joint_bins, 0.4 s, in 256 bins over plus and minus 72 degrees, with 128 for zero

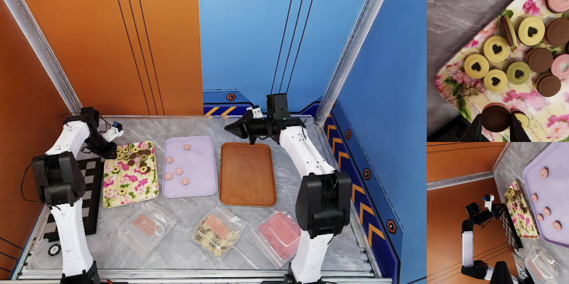R joints 7 108 95 -31 -56 58, 457 -114 258, 32 87 -38, -23 -32 -92, 0. L joints 10 135 119 -64 9 36, 497 365 55, 19 -11 -98, -46 -89 1, 29. Camera -128 -62 881, 64 0 -77, 0 -100 -1

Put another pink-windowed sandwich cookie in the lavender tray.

128 128 128 128 128 128 0 124 125 123 130 128 126 74
